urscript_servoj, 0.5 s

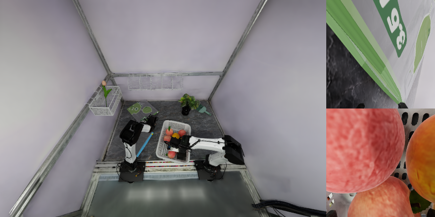R joints 68 86 52 -58 1 -11, 89 -91 57, 0 -3 -100, 98 -20 1, 91. L joints -26 111 49 21 -30 -110, 440 189 30, 79 17 -59, 58 8 81, 30. Camera -115 66 884, 64 -2 -77, -2 -100 0
servoj([1.1845, 1.4960, 0.9092, -1.0120, 0.0219, -0.1986]) # right
rq_move(0) # right
servoj([-0.4456, 1.9368, 0.8532, 0.3729, -0.5210, -1.9242]) # left
rq_move(171) # left

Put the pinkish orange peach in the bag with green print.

servoj([1.1762, 1.4996, 0.8901, -0.9696, 0.0193, -0.2154]) # right
servoj([-0.3837, 1.9814, 0.9028, 0.3827, -0.4706, -1.9126]) # left
